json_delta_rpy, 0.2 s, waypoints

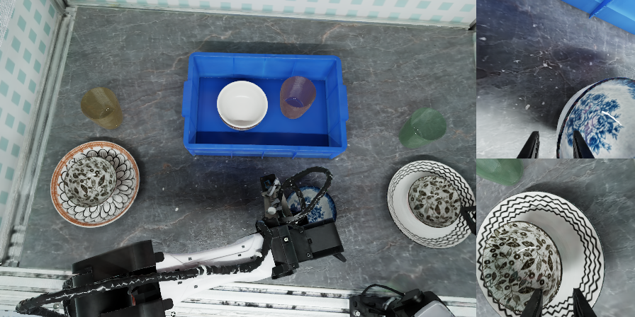R 214 -441 102, 47 12 -87, -24 -94 -26, 27. L 190 -53 54, 47 -12 -87, 26 -93 27, 26. Camera 74 53 846, 29 1 -96, 7 -100 1

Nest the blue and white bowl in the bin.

{"right": {"position": {"x": -1.2, "y": -1.7, "z": -1.8}, "rotation": {"roll": -0.5, "pitch": 0.6, "yaw": -0.2}, "grip": 0.30}, "left": {"position": {"x": -0.6, "y": -1.0, "z": -0.8}, "rotation": {"roll": -0.1, "pitch": 0.3, "yaw": -0.1}, "grip": 0.30}}
